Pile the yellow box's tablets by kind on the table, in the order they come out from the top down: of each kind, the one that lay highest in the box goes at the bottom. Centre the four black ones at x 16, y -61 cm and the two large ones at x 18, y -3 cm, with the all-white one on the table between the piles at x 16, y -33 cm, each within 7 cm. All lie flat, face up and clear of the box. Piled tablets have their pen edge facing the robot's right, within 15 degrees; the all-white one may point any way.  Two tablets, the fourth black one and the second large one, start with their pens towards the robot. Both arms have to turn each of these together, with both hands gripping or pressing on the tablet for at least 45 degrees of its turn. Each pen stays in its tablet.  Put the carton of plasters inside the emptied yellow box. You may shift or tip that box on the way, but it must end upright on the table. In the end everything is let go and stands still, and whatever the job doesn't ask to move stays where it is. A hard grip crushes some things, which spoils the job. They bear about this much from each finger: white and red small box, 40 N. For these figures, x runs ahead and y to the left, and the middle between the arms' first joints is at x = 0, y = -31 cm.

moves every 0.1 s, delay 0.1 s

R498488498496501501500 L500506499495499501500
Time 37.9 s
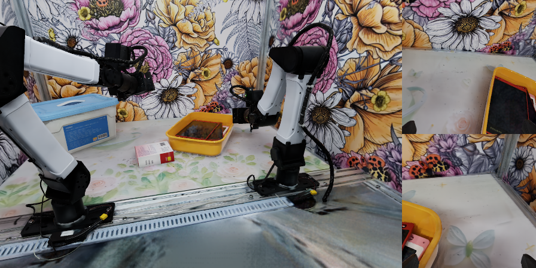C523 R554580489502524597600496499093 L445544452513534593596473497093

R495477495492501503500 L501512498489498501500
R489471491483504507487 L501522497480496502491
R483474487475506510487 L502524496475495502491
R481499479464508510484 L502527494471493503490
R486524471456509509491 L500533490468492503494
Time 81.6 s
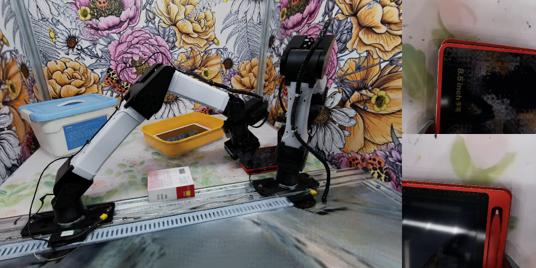C523 R583602436471593522593522530059 L542601422526589538588462528060

R500500500500500500500 L500500500
L502499501
L502499501
R500498498 L502499501
R500498498 L502499501
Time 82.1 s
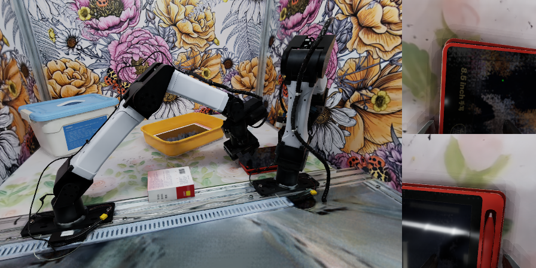C523 R584602437471593522593521530059 L541601422526589538588462528060

R499498498 L502499501
R501490499 L500491500
R504482499 L497483499
R502467503 L495470500
R500456507 L494458502
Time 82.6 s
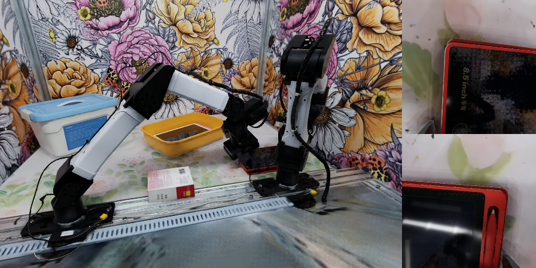C523 R584600437470593521593523530059 L540601421525590537589464528060

R486444515501497499500 L487438507500498498500
R472437520499495499500 L479423510499497498500
R456447531498493500500 L461421518497494499506
R448461538497495500500 L445425524495491500506
R444481544496496500495 L432445527493490502509
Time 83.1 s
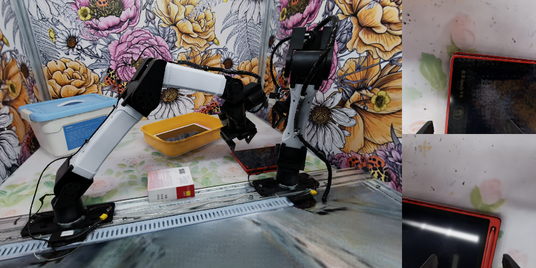C523 R576579448472593523589517541059 L535587425521591536589467533064

R445494550496497499495 L428463525492490504506
R447498557499498497495 L428476522491491505508
R448496563502498497500 L429484519490492505505
R447494567504497497500 L430485519490493504507
R446494568505496497500 L430484519490493504505
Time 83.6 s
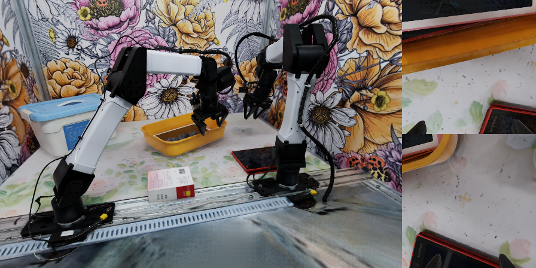C523 R551577467471595513583519553052 L509579439508595529583478551076

R445495566505495497495 L430482519491493503508
R444496564504494497495 L432480519492493503505
R444497561503493497495 L434479519492493503507
R445498558501493496500 L435477521493493502505
R455500544500494496500 L446483517493495502506
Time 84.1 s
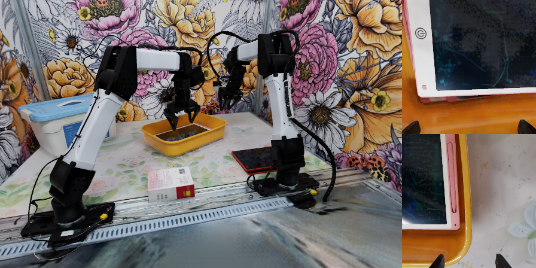C523 R527575494472595515576513563046 L481576451497598519575489566087

R466502531498495496500 L455495510491497503500
R485504510496498496500 L475502499492500503500
R497504500496500497500 L490502493493502501500
R505506491495500496500 L499497491496503500500
R503504495497500498500 L501495493498503499500
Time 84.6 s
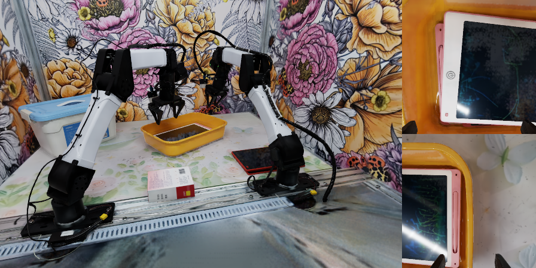C523 R515575506473595514573511568045 L467575457493599513570495572091

R501502499 L501495495498503499500
R500502502 L502496496499503498500
R500501503 L502495496
R500503503 L501496497
R500504502 L500496498
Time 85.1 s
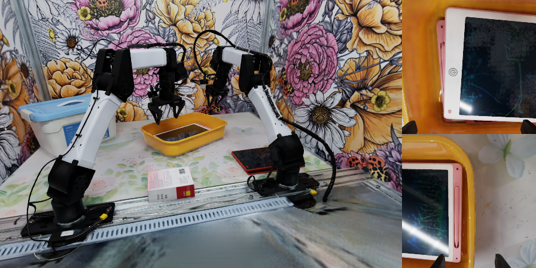C523 R516575505474596513573511568045 L468574456494599512571496570091

R500503501 L500496498
L499496499
L499496499
L499496499
L499496499
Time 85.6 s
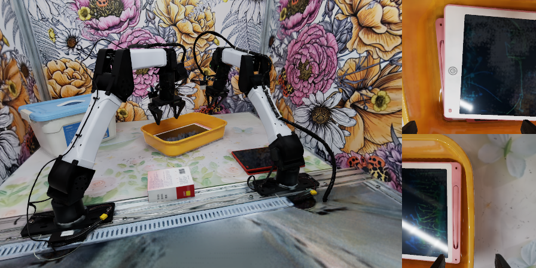C523 R516576505474596512573511567045 L468575456494599511572497569091

L499495500
L500495501
L500496501
hold
hold
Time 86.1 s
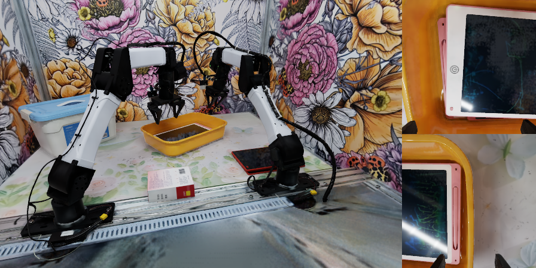C523 R516576505474596513573511568045 L468574455495599511572496569091

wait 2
R500498500
R500498500
R499504500 L497511505
R498510500 L493521509
R498514500501500500494 L491531512501500499500
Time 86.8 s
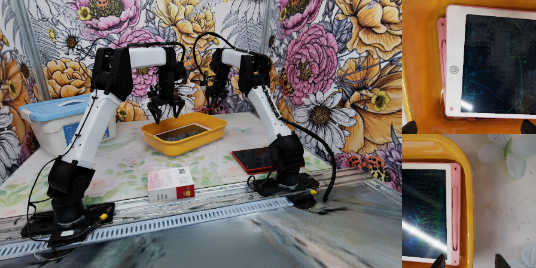C523 R516579505475596511573512567045 L468575455494599511572496569091

R497508502503499500494 L489534517503500498500
R495500505506499502494 L493538517504500497500
R494496507507499502500 L498540516505501497500
R493498505507499502493 L503537512505501497500
R493500505506499502494 L505533511505501497500
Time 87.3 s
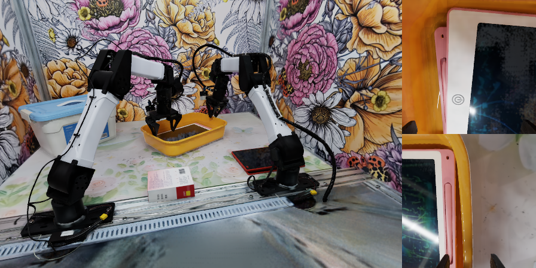C523 R516589504476597508573513567036 L464591456493599508571499570091

R494499504506499502491 L505525512506501497500
R494495505506499502494 L505521511506501496500
R495490504506499502480 L508512512505501496500
R495486504505499502483 L510504513504501496500
R496485503505499502481 L511502513507501493500
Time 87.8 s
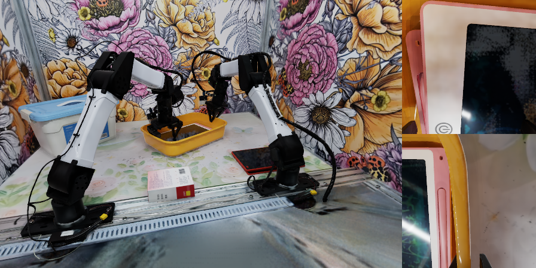C523 R516595504476597508573512568014 L465598459496599514572493569091

R498486504505500501490 L511500513510501490500
R499489504505500501493 L510501512509501490500
R499492505505500501493 L510497512508500492500
R499492505505500501493 L508499513506500494500
R498491505505500501493 L505500510505500496500
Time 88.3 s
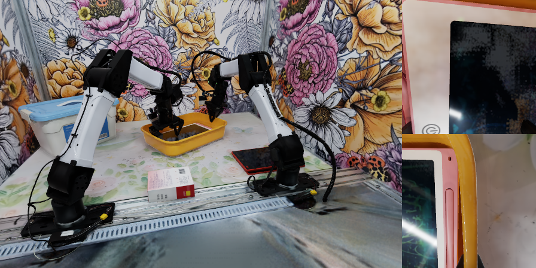C523 R515595504475597508572512568008 L467598460503598520571484568091

R498491505504500501493 L505500510504500496500
R498491505504500501493 L505499510504500496500
R498491505504500501493 L505499510504500496500
R498491505504500501493 L505499510504500496500
R498492505504500501493 L505499510504500497500
R498492505504500501493 L504499509504500497500
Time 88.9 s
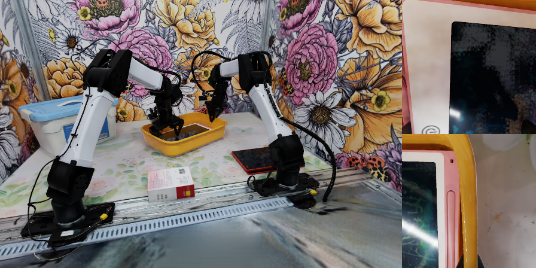C523 R515595504475596509572512568008 L467598461505598520571482568091

R498492505504500501493 L504500508504500498500
R498492505504500501493 L503499508504500498500
R498492505504499501493 L503500508503500499500
R497492505503499501493 L503500508503500499500
R497493505503499501493 L503500508503500499500
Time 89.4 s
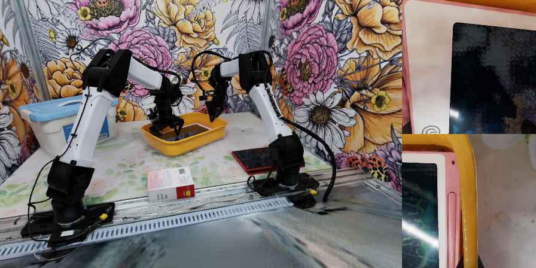C523 R515595504475596509573512568008 L468598461505598521571481568092

R497493505503499501493 L503500507503500499500
R497493505503499501493 L503500507503500499500
R497493505503499501493 L503500507
R497493505503499501493 L503500507
R497493504503499501493 L503500507
R497495503 L503500506
R497496502 L503501505
R497497502 L502501504
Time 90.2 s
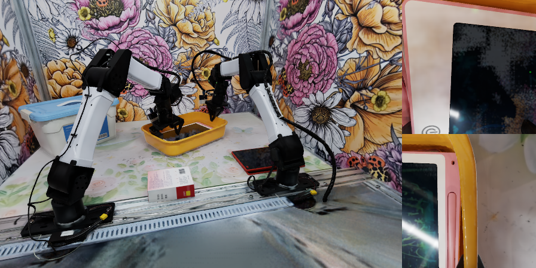C523 R516594504476596511573511568008 L468598462506597523571480568092

R497497502 L502501504
R497497502 L502501504
R497498502 L502501504
R497498502 L502501503
R496498500 L509498511504501497500
R495498498500499502493 L516495518507501494500
R494499496499499503493 L521493524510501492500
R492500493497498503493 L526490530513502490500
R490502490495498504493 L526489531514502489500
R489504485493497504493 L525488530514502489500
